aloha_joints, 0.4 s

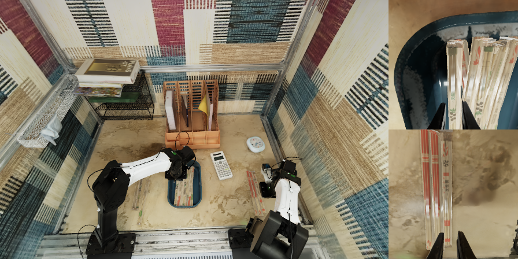R joints -33 65 39 -54 -6 -34, 176 -400 74, 20 -1 -98, 1 -100 2, 19. L joints -49 114 84 -55 -7 -44, 276 25 53, 13 2 -99, -6 -100 -3, 19. Camera -112 -59 915, 63 -1 -77, -3 -100 -1
[-0.857, 1.983, 1.472, -0.963, -0.129, -0.773, 0.20, -0.582, 1.127, 0.686, -0.939, -0.103, -0.587, 0.20]

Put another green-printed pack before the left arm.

[-0.852, 1.976, 1.411, -0.868, -0.136, -0.767, 0.19, -0.431, 1.090, 0.868, -1.193, -0.077, -0.437, 0.20]
